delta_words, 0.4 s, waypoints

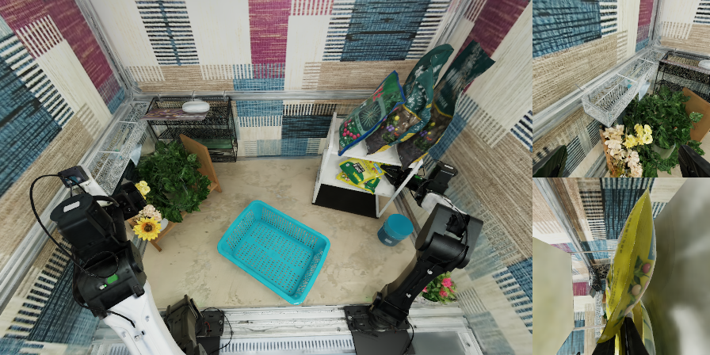R 458 669 583, -71 10 70, 5 99 -9, 10. L -376 420 298, -54 21 81, 83 0 55, 94. Camera 895, -1 78 63, 100 1 0

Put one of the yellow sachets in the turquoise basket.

R right 24 up 33 near 13 tipnear 1 cw 10 tipright 1 close 10
